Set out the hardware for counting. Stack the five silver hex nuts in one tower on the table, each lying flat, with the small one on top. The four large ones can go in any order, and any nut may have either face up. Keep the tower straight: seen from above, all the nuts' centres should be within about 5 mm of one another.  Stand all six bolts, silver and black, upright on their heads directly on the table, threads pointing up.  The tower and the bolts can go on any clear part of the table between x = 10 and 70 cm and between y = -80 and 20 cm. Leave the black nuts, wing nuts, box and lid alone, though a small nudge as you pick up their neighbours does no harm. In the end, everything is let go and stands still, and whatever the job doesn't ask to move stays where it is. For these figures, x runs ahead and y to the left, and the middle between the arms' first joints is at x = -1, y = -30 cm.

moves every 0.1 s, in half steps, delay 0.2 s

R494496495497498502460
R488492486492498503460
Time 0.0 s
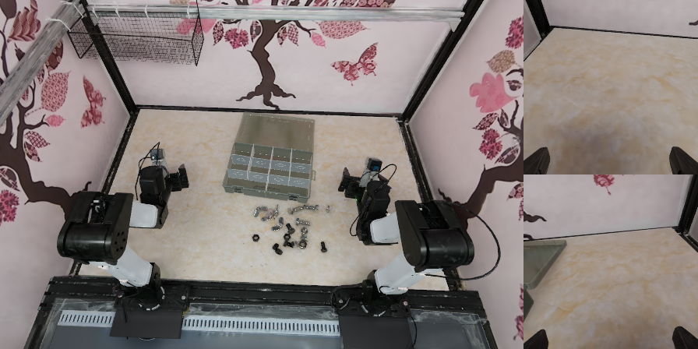C556 R581693383511525596599504488089 L423698390492539592599498510088

R472476471485494506466
R459464456477490509486
R446464440465488513493
R443476433453488513500
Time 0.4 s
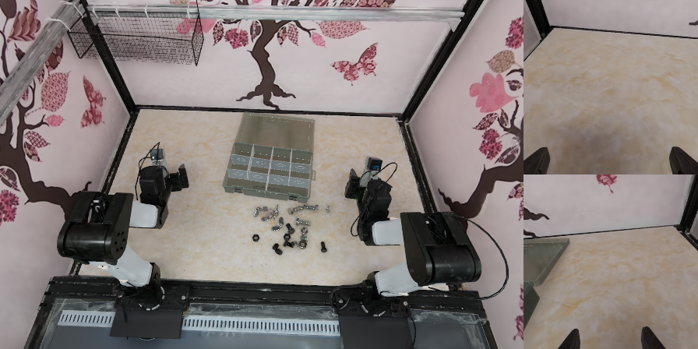C556 R578687379507527596599505491037 L423698390492539592599498510088

R439492423444486510500
R443506415436488506500
R444512410433488503500
R448504405434488500500
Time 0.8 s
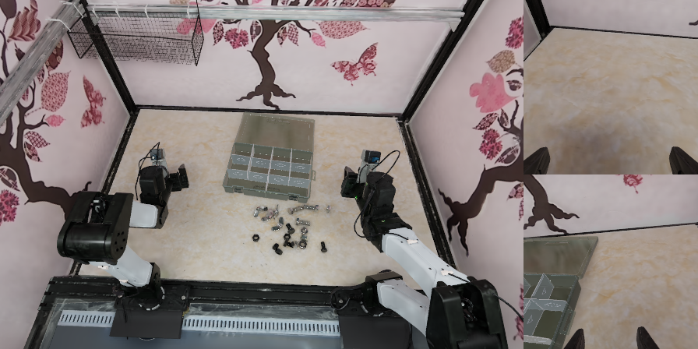C556 R567676371495540591599511501037 L423698390492539592599498510088

R443500395433486496500
R439494386433482491500
R432494372431478482500
R429500364427474473500
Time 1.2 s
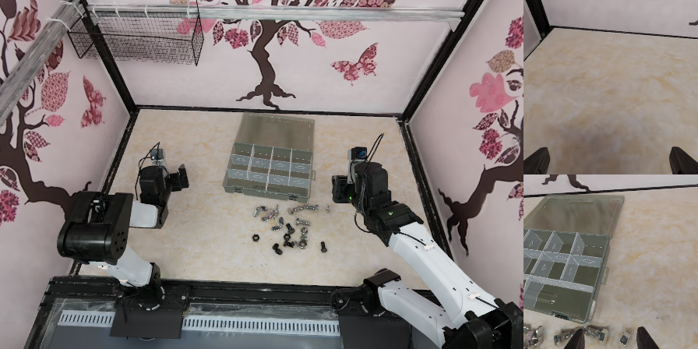C556 R553671359483563576599513511037 L423698390492539592599498510088

R436504364431474465500
R449504372438476461500
R476504397455486463500
R497502423468492469500
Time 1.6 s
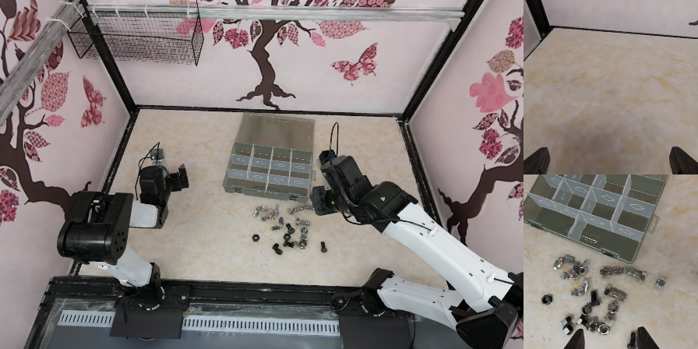C556 R535667341478585547595508530037 L423698390492539592599498510088

R518502456484502477500
R523498477491506484500
R520496491498506490500
R515494497500506493500
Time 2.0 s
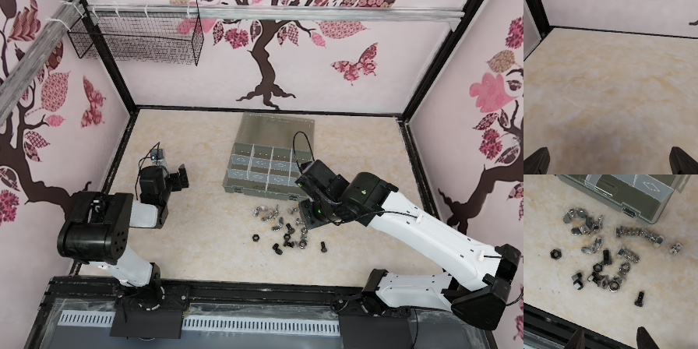C556 R533668332485593535594502535037 L423698390492539592599498510088

R512494499501504494500
R510494500502504496500
R507494500
R504496499
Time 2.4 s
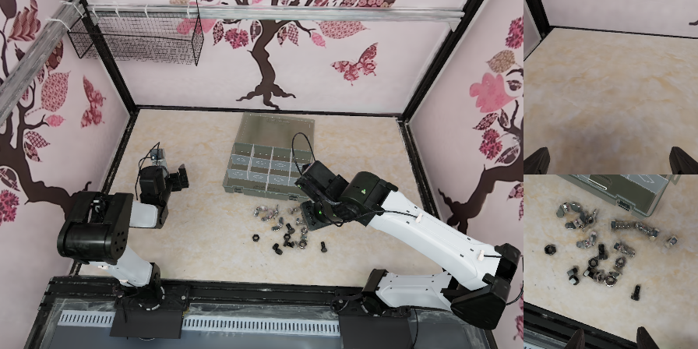C556 R534668332488593534594501533037 L423698390492539592599498510088

hold
hold
hold
hold
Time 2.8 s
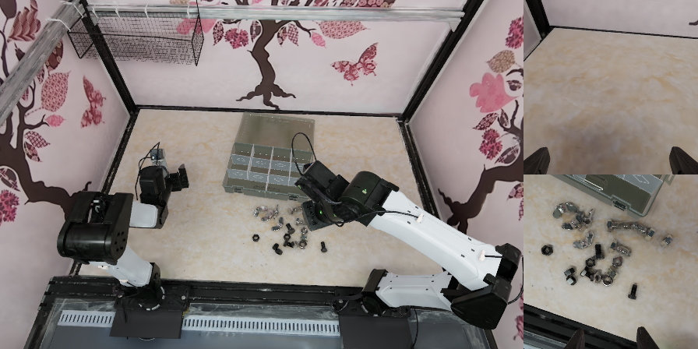C556 R535667332489593535595499532037 L423698390492539592599498510088

hold
R501506502496490501500
R503512505488480501500
R504524512482452510500
R501534519475428520500
R507548534486416532500
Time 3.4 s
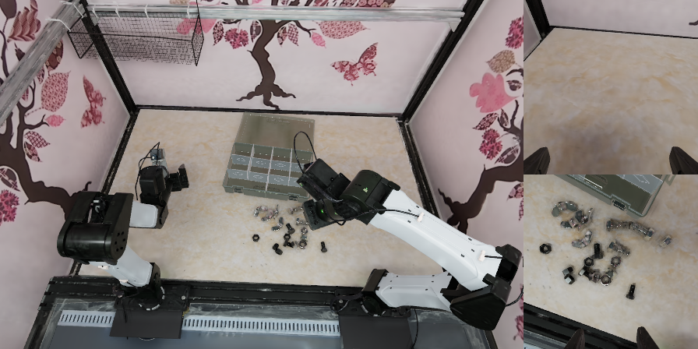C556 R537668333487594532593500537037 L423698390492539592599498510088

R508554543497410544500
R515560553518410553500
R515554563537412560500
R520554567561416559500
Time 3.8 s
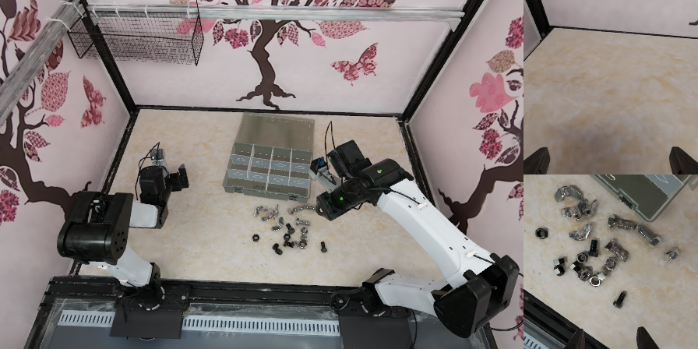C556 R545677342468593518579516559037 L423698390492539592599498510088

R525550573582420557500
R536560572591434549500
R544568577595448541500
R538576561576464532500
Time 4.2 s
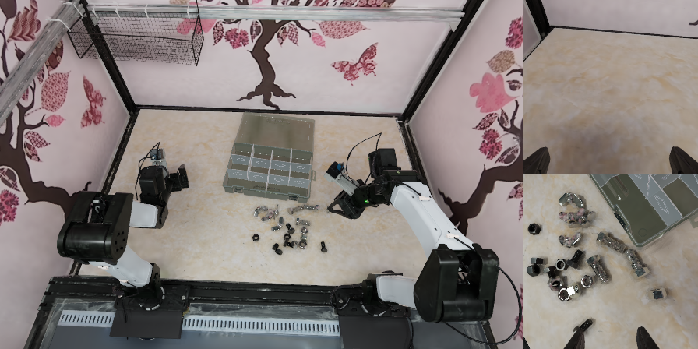C556 R556691351442578525556515581037 L423698390492539592599498510088

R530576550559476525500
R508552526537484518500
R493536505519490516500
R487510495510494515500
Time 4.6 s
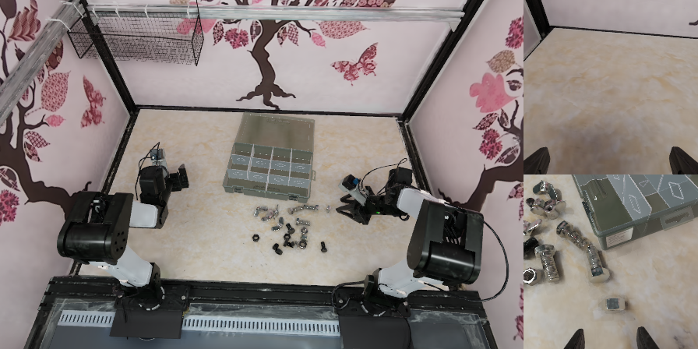C556 R564707359433565536548501588037 L423698390492539592599498510088

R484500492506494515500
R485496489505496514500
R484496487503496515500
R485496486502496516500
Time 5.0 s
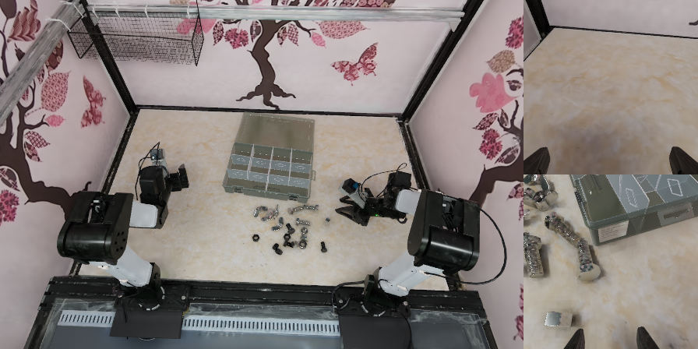C556 R564709360432563537546498589037 L423699390492539592599498510088

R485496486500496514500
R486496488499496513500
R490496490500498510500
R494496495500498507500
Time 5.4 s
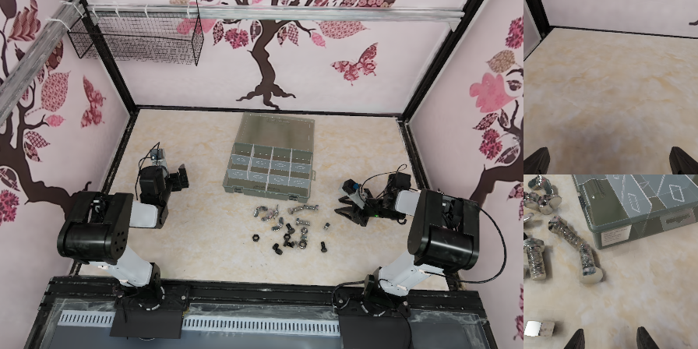C556 R563709359429560537545499589037 L423699390492539592599498510088

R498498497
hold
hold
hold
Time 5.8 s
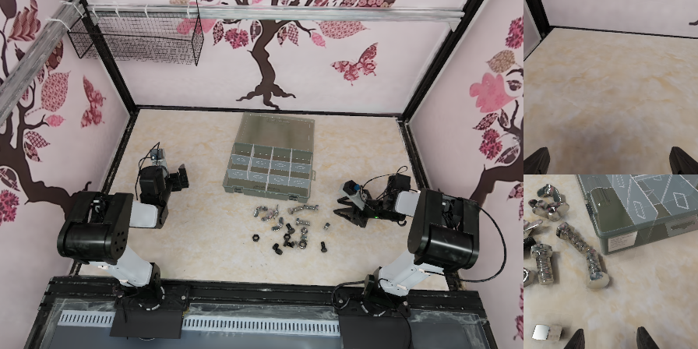C556 R562708358427557536544500590036 L423699390492539592599498510088

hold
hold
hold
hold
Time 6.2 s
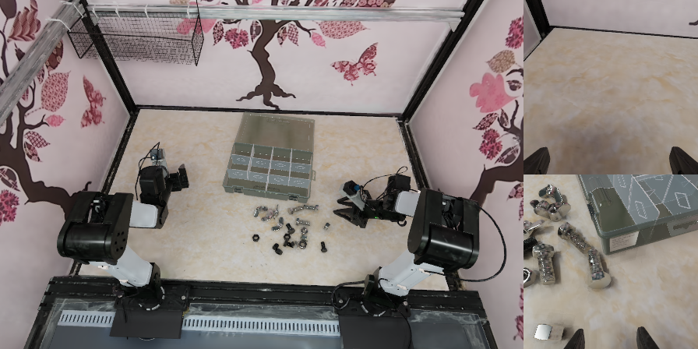C556 R562708358427557536544500590036 L423699390492539592599498510088

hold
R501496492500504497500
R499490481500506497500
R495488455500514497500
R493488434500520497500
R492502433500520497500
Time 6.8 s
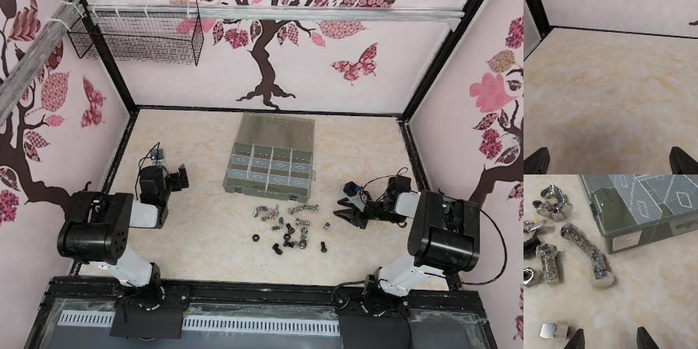C556 R561707355427557537546500589036 L423699390492539592599498510088

R492514444502518496500
R494526463499514496500
R494528477498508497500
R501518494499506496500
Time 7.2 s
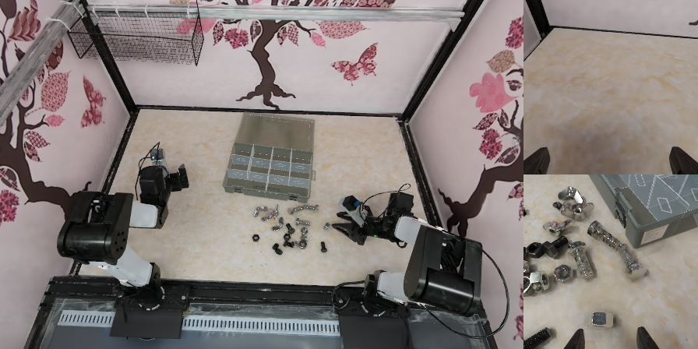C556 R558708343429557542552501585036 L423699390492539592599498510088

R505510504501504494500
R504508502499504496500
R503508500499504496500
R503508500499504496500
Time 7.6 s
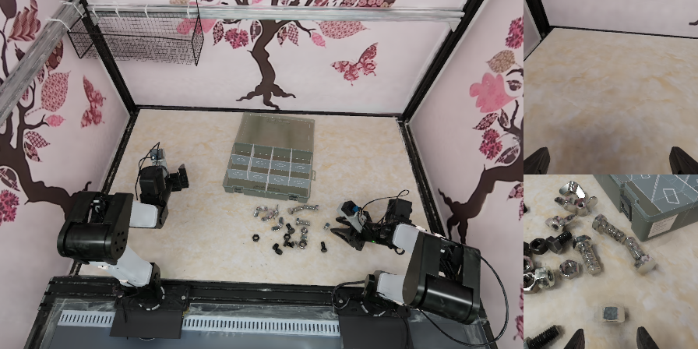C556 R558709343430556544553501585036 L423699390492539592599498510088

R503510500498502494500
R502506499
hold
hold
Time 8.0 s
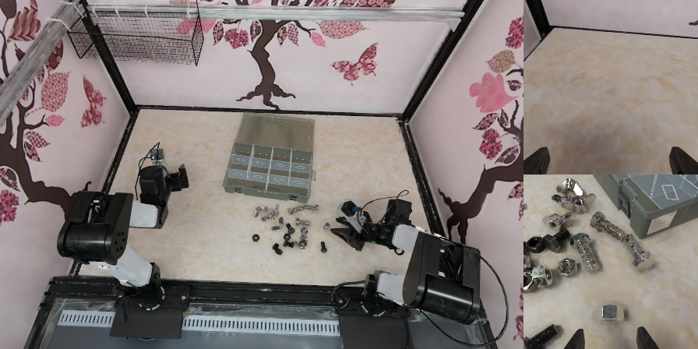C556 R559710342431558544554501584036 L423699390492539592599498510088

hold
hold
hold
hold
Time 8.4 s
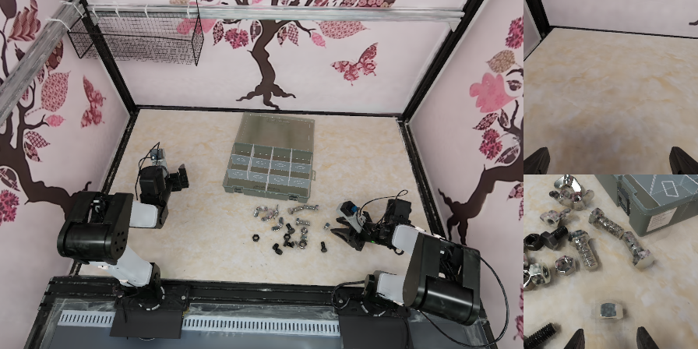C556 R559710343432559544554500584036 L423699390492539592599498510088

R498504501
R495508503
R492518506
R489528508
R488532511
R490530517
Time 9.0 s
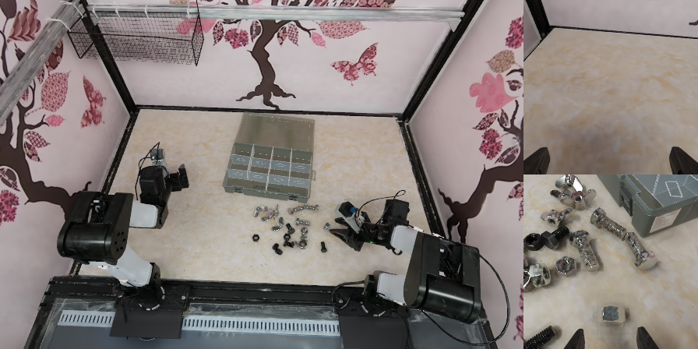C556 R557712342431559543553501585036 L423699390492539592599498510088

R493524522504504499500
R494522523507504500500
R498514521507504500500
R499510520504504499500
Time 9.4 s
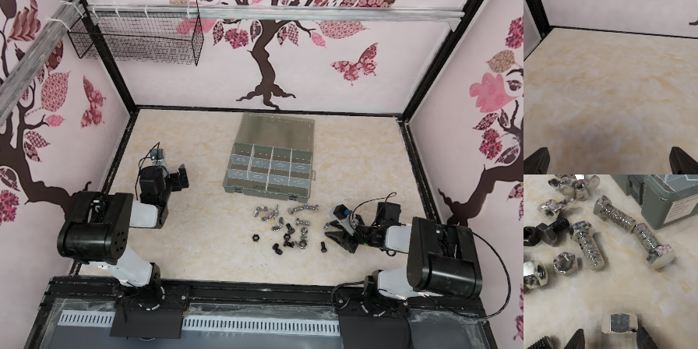C556 R555718343431559542553502585036 L423699390492539592599498510088

R502502516504504499500
R502502510
R503502508
R502504503
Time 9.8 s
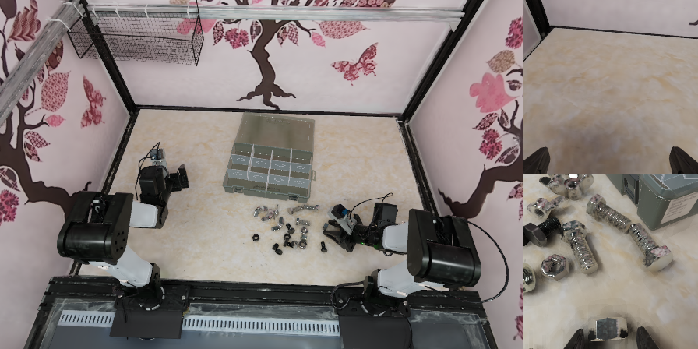C556 R555718345432558544555500584036 L423699390492539592599498510088

R501504502
R501504502
hold
hold
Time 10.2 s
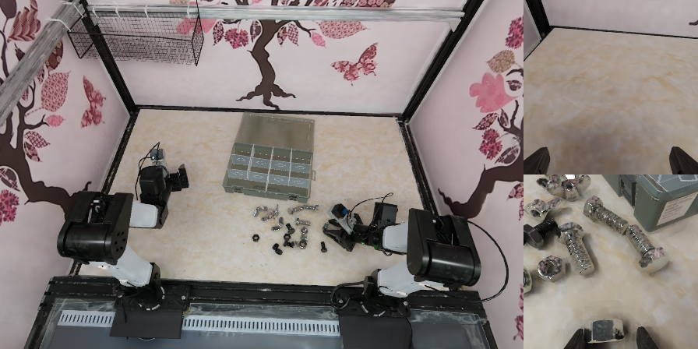C556 R555719345432558545555500584036 L423699390492539592599498510088

hold
hold
hold
R500500500500500500495
